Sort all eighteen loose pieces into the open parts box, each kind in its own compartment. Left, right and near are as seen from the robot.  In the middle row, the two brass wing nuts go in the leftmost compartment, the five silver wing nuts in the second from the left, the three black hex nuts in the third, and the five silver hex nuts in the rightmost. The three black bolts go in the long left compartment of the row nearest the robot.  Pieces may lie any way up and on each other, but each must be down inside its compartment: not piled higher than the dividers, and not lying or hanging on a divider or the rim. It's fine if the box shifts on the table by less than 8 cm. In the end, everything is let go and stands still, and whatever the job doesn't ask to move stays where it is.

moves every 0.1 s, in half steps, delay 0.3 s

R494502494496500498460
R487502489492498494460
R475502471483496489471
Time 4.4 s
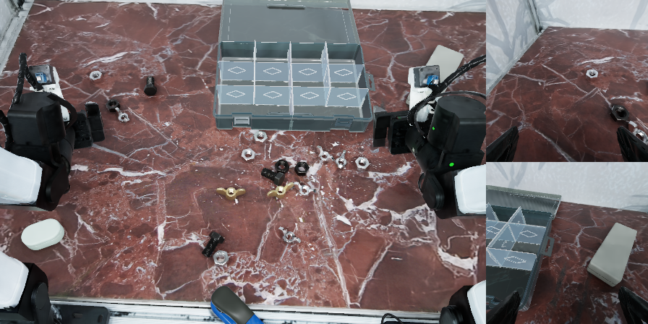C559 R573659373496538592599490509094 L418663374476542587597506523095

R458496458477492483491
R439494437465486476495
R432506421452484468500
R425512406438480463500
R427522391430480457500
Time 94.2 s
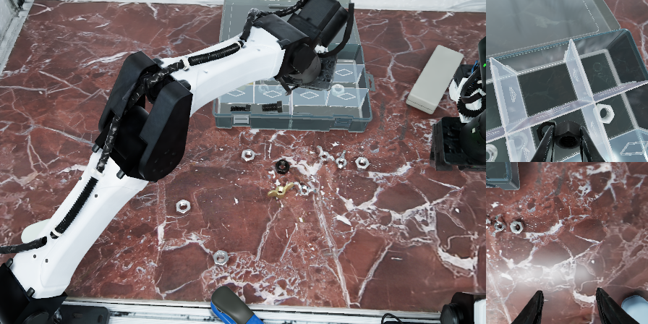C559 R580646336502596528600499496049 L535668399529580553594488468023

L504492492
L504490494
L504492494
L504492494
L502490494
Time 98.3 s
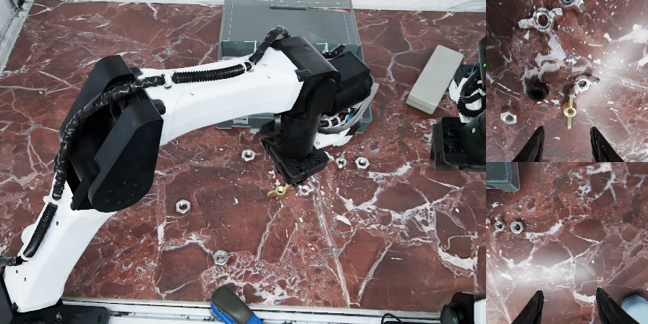C559 R580646336502596528600499496049 L518667338499600501544501410044

L490550510
L490548510
L488542509498496504500
L486536509498496506500
L482534507496496508500
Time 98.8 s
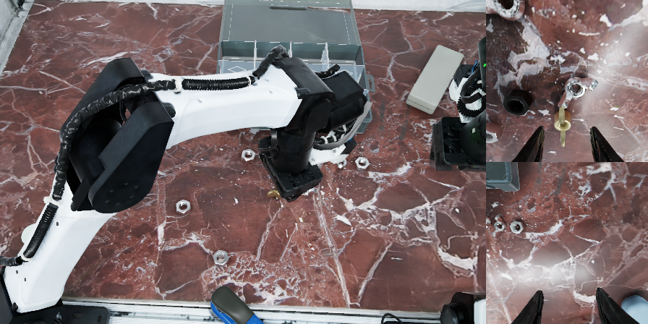C559 R580646336502596528600499496049 L519673338500600500541500409044

L482532505496496508500
L480532505496496508500
L480532505496494508500
L482530503496496508500
L486526503496496508500
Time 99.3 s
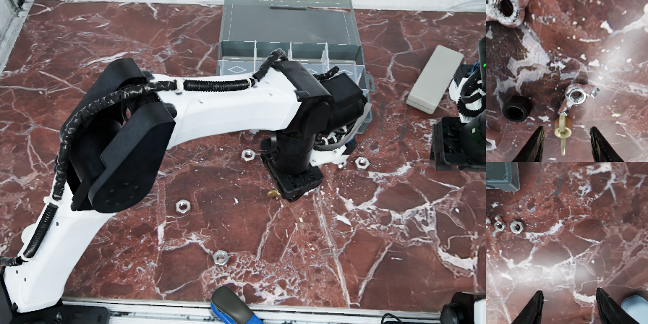C559 R580646336502596528600499496049 L519674338502600501541501409044

L488520505498496506500
L490512504
L494502504
L498498504
hold
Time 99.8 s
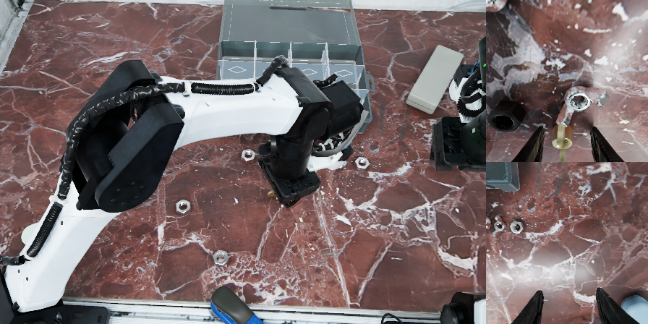C559 R580646336502596528600499496049 L518678338498600499542500409044

hold
L500498500500500500464
L500498500500500500464
L500498502500500500482
L500498500500500500490
L500498500500500500490
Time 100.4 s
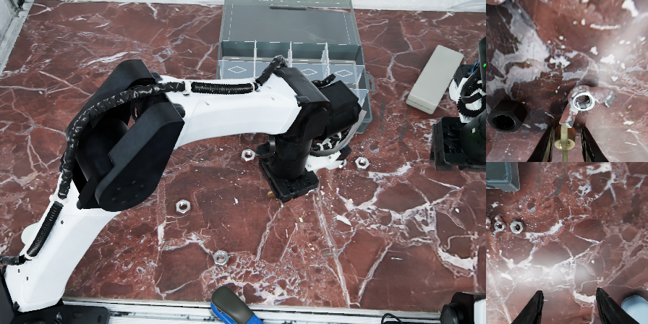C559 R580646336502596528600499496049 L517678338498600499542500409019

L500498500500500500490
L500486500
L500472500
L495442520504492498490
L492412542510484492490
L480396591517466483490
L466388628525452479490
